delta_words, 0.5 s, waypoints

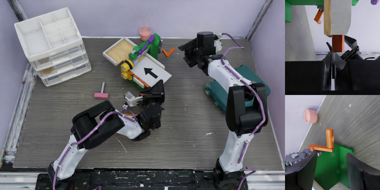R 190 829 686, -11 60 79, 48 73 -49, 49. L 74 838 529, -3 1 100, 0 -100 1, 3. Camera 980, 0 87 49, 100 0 0

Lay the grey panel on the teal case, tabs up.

R right 63 up 38 near 63 tipnear 11 cw 3 tipright 8 L right 47 up 21 near 44 tipaway 2 cw 2 tipleft 1 close 3
